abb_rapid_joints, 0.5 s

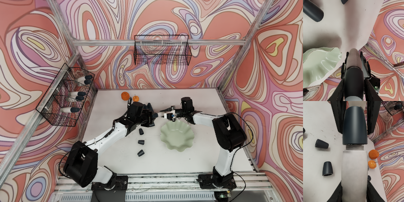R joints 22 110 62 16 -55 -70, 383 -9 140, 16 94 -31, 76 8 64, 33. L joints -30 82 54 -8 17 -113, 336 48 188, 51 -65 -56, 74 1 67, 32. Camera -119 65 896, 63 0 -78, -1 -100 -1
T_ROB_R: MoveAbsJ [21.5,110.0,61.9,16.0,-54.6,-70.0], vmax, fine, tool0;
T_ROB_R: g_MoveTo 32.6;
T_ROB_L: MoveAbsJ [-30.4,81.8,54.3,-7.9,17.4,-113.4], vmax, fine, tool0;
T_ROB_L: g_MoveTo 31.6;

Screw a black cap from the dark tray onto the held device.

T_ROB_R: MoveAbsJ [21.9,110.6,66.9,4.6,-57.0,-74.3], vmax, fine, tool0;
T_ROB_R: g_MoveTo 0.0;
T_ROB_L: MoveAbsJ [-31.0,83.1,55.1,-6.9,16.2,-51.2], vmax, fine, tool0;
T_ROB_L: g_MoveTo 25.3;
